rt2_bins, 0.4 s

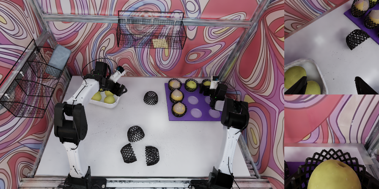R 641 -432 46, 96 1 -29, 2 -100 0, 95. L 494 169 172, 46 -51 -72, -67 -74 9, 80. Camera -121 54 886, 62 -2 -78, 1 -100 3

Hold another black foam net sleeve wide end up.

0 125 127 127 128 127 128 0 151 162 115 146 141 171 40
